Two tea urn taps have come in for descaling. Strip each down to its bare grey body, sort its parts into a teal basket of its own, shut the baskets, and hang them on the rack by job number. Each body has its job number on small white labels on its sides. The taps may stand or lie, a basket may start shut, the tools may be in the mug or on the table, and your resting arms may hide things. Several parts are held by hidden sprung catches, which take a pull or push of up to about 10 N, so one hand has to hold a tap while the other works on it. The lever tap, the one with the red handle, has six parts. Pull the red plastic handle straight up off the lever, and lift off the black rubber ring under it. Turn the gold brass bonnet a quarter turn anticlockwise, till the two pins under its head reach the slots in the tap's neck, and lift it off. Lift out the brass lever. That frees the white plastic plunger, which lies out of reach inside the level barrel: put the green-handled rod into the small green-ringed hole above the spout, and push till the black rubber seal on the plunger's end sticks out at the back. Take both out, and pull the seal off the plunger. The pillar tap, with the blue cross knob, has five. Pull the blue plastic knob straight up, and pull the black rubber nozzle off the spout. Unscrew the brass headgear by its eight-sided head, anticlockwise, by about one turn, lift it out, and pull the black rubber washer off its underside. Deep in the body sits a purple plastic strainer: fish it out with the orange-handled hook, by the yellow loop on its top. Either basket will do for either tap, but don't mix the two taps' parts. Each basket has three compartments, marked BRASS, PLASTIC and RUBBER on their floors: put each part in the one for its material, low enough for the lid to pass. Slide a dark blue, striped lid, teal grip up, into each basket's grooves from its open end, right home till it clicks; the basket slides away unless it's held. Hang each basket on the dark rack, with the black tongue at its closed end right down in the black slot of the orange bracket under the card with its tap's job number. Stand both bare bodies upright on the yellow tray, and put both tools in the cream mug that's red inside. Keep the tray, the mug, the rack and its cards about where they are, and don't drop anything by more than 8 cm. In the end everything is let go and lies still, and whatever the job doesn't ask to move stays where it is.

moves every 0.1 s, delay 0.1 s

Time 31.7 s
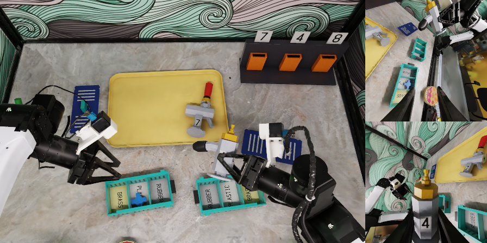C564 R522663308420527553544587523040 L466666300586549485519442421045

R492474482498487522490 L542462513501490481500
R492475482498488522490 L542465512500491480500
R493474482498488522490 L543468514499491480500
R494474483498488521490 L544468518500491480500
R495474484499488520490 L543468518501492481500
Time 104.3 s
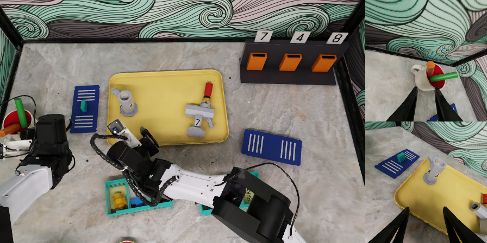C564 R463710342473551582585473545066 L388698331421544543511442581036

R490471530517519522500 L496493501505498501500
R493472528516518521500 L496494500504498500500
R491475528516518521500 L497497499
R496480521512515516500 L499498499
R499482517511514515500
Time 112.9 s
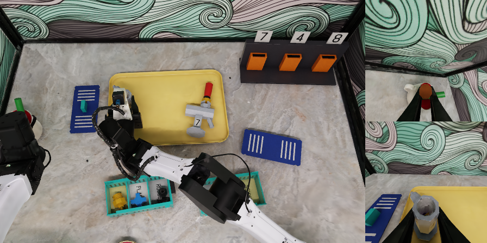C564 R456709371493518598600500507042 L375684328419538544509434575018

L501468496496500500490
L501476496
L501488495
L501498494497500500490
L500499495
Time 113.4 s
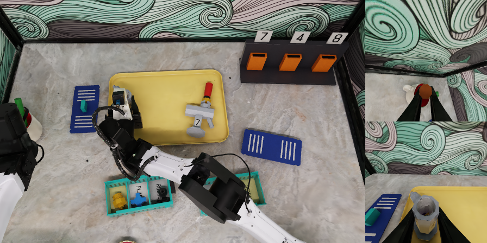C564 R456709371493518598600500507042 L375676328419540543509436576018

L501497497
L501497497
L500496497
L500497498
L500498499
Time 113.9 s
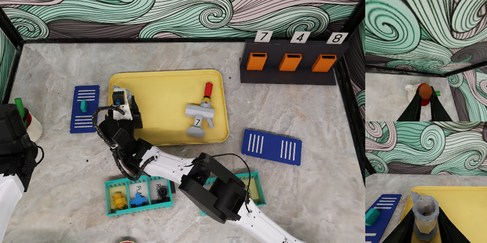C564 R456709371493518598600500507042 L376676327419540543509437577018

hold
hold
R500485500 L503492497499507504490
R500470500 L507485493499514507490
R499459499501498500490 L511480490500521510490
R498449498503495501490 L514479492499524511490
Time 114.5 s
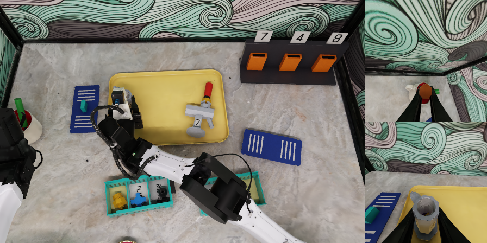C564 R457708371493521597600496508042 L377672325421537548517438576018

R495445495505488503490 L519481497498526512490
R492444492506481504490 L523484501497527512490
R489446491508477505490 L526487501497528513490
R487447492509474507490 L527487501497528513490
R485448492510473508490 L529488501497529513490
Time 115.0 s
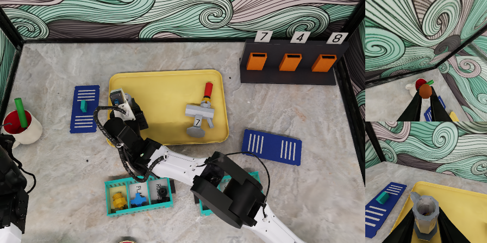C564 R457704364477529593596489527042 L383663320433527569547443567018

R484448490511472508490 L530488502497529513490
R481446488511471509490 L532492502496529512490
R480444487512471510490 L534494502496529512490
R480443486512470510490 L535495501496530512490
R480445485512470510490 L536495501496530512490
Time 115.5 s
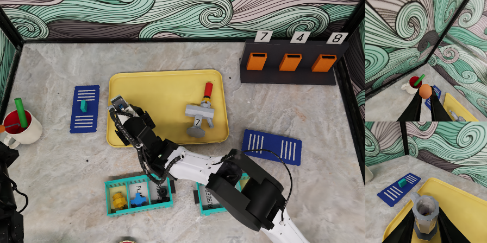C564 R456704357449535579581487558042 L392655317453518586573453549018

R481446484513470510490 L537493501496530513490
R481448484513470510490 L539490501498531513490
R481450482513470510490 L540484499499531513490
R482450482513470510490 L540479498501532513490
R482451481513469510490 L542477498502532513490
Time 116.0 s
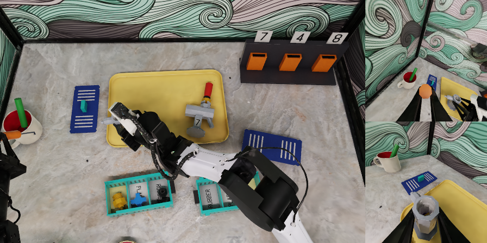C564 R454703349426538556557489582042 L402654315478519596590467527018

R483452481512469509490 L543479497502532513490
R485455479512469508490 L544482497502532513490
R485459478511468507490 L542483496502532513490
R485460478511468507490 L541486496501531513490
R484459479511468507490 L540488496501531513490
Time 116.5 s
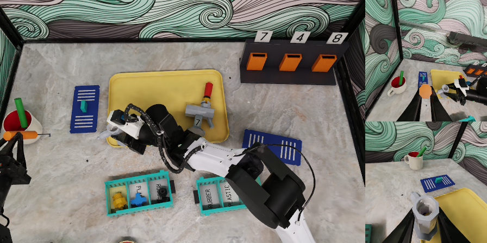C564 R452702340412538528526491596042 L414648314508519598598482496018

R485459480511468507490 L541491495500531513490
R486465480511467506490 L540492495500530512490
R488472478509467505490 L541494495500530512490
R490481477508467504490 L541496495500530512490
R491492476506467502490 L540498495500530511490
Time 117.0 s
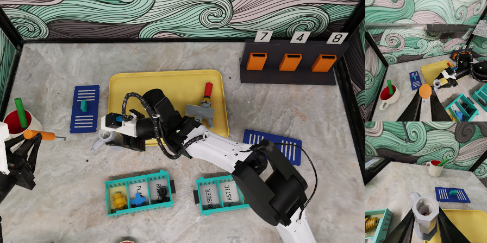C564 R449693332407537497492486599042 L427645313535525590593497465018

R493503475504467500490 L539500495500529511490
R496507475503468499490 L536503496500528510490
R498506476502470500490 L532504496501526509490
R500503478500475501490 L525503497501521507490
R501502483499482502490 L519505498501514503490
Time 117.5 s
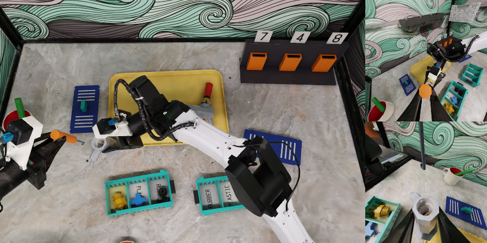C564 R446692325414541469459483590042 L439647313557534575578509438018

R501502486498488503490 L514505499502510500490
R500501490498491504490 L511505500502506499490
R497499494499493505490 L508508503501505498490
R495497497499494506490 L508509504501504498490
R494496498500494507490 L506508505501503498490
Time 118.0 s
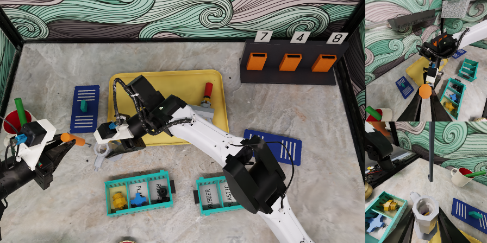C564 R448694322419543461451485586042 L442649312561536570572512431018

R495496498500495506490 L506508505500502498490
R497496497499497505490 L505505504500502497490
R498496498500498503490 L504503504500502497490
R498496500 L504501503500502497490
R499498501 L504501502500502497490
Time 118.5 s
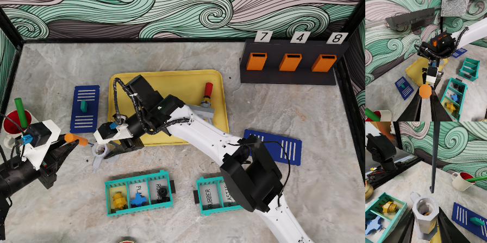C564 R447693321418539457448484584042 L443651313562536570571513431018

L504501502500502497490
L504501502499502497490
R500502501 L504501501499502497490
L503500500500502497490
R500502501 L502500500
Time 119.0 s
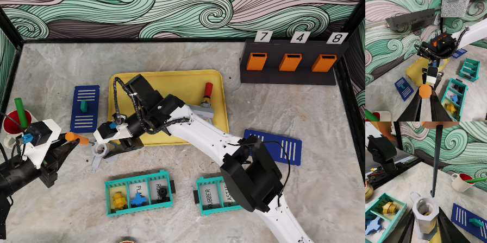C564 R447692321418538457448483584042 L443652314562535570571512431018

L502500499
hold
hold
hold
hold
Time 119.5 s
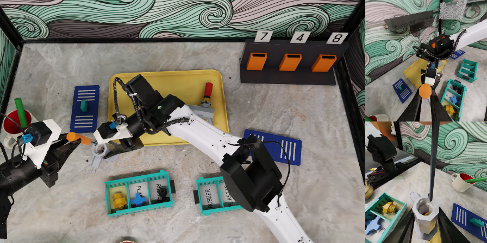C564 R447693321418538457448483584042 L444651314564534569570511429018

hold
hold
L499505500
L499510500
L498513500499499500490
L498513500
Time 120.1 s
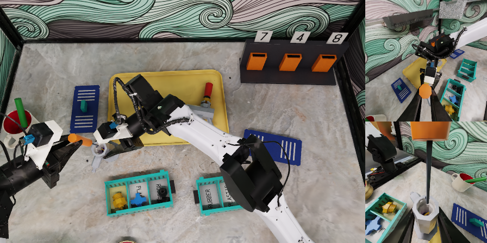C564 R446693321418538457448483584042 L444654314565535568570509429018

L498511502
L499510503
L499508503
L499503503
L499503503
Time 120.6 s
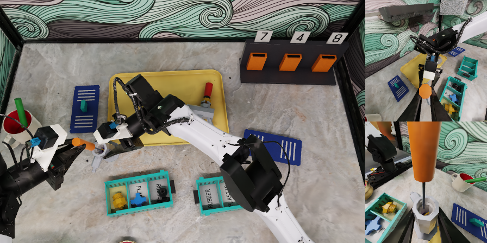C564 R446693321418538457448483584042 L444661314565536567570507429018

L499503504
L499506504
L499507504
L500505503
L499502503
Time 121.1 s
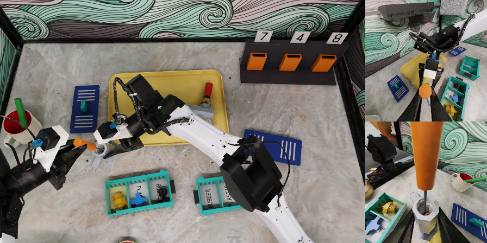C564 R446693322418539457448483584042 L444663315565535568570508429018

L499499502
L498499502
L499499502
L499499502
L499500501
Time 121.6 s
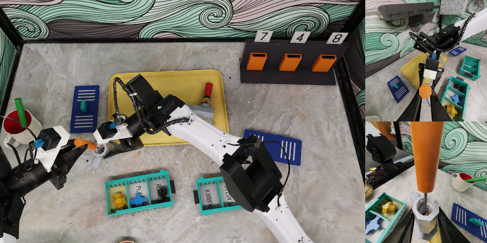C564 R446693322418539457448483584042 L444663315565534568570508429018

L498499501
hold
hold
hold
hold
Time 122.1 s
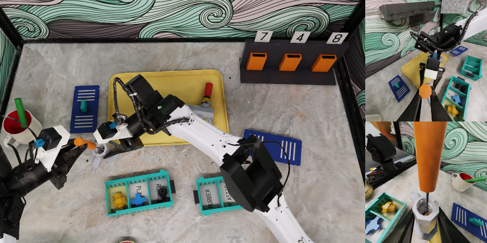C564 R446693322418539457448483584042 L444664316564535569571509430018

L501503500
L502506499501501500490
L505507502
L507506504
L507507506
L504508507
L502513507
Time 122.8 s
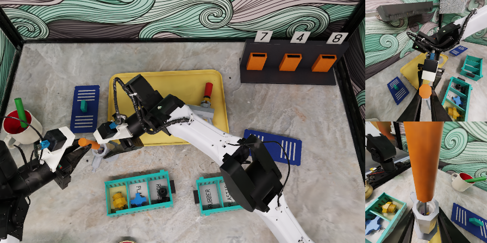C564 R446693322418539457448483584042 L446665316564534568570511429018

L501514507
L500511505
L499510503
L499508502
L498507500
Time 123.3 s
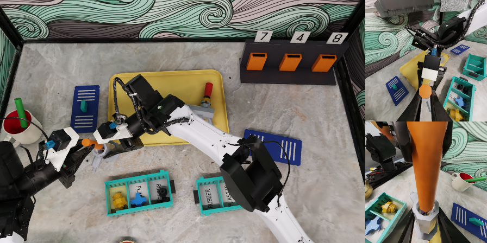C564 R446693322418539458448483584042 L446669318564534569570511430018

L496506498
L494505496
L494505494
L498506494
L501506494
